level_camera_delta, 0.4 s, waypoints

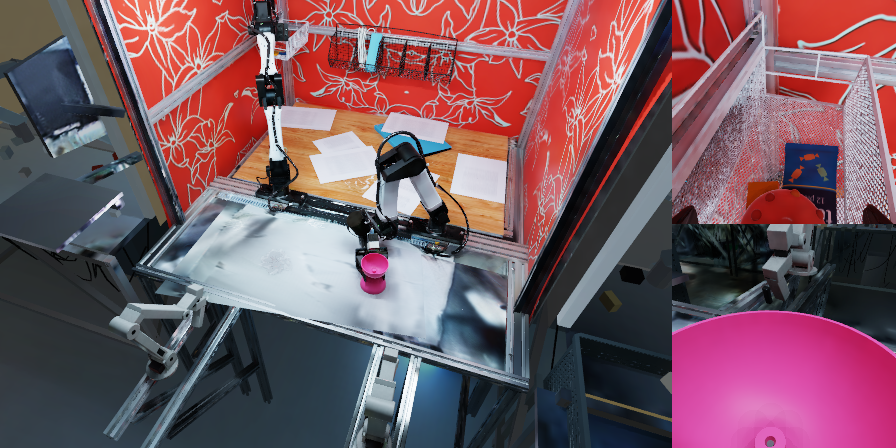R 118 983 796, 7 13 -99, -100 1 -7, 52. L -252 589 1794, 12 33 94, 99 -1 -12, 85. Camera 1031, 0 69 72, 100 0 0

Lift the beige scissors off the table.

R494463505501504499459 L497501431497500501501
